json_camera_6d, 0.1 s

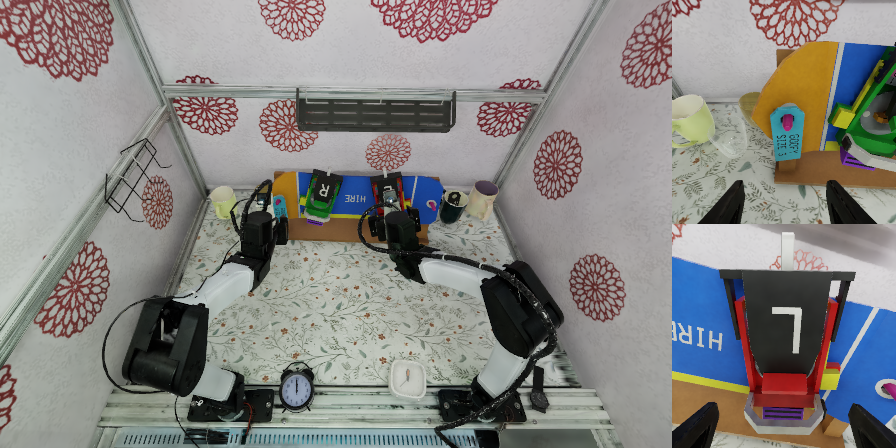R 166 -34 910, 3 -57 82, 97 -17 -16, 92. L -184 -16 886, -1 -50 87, 100 1 2, 58. Camera 876, 1 -64 -77
{"right": {"position": [0.166, -0.034, 0.910], "rotation": [-0.233, -0.801, -0.551, 0.972, -0.175, -0.157], "gripper": 0.092}, "left": {"position": [-0.184, -0.016, 0.886], "rotation": [0.021, -0.866, -0.500, 1.000, 0.013, 0.019], "gripper": 0.058}}

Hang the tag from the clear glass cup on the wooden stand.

{"done": true}
